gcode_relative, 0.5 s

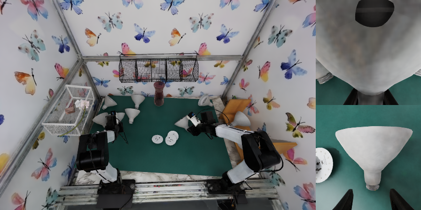R 356 -160 74, 48 40 -78, 63 -77 0, 55. L 382 371 64, 72 12 -68, 15 -99 -2, 33. Camera -149 81 885, 66 0 -75, 0 -100 1

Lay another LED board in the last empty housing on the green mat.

T1 G91 G1 X-0.2 Y0.1 Z0.1 A0.0 B0.0 C0.0 S55.6
T2 G91 G1 X-2.0 Y0.2 Z-0.1 A-0.3 B0.0 C-0.1 S0.0
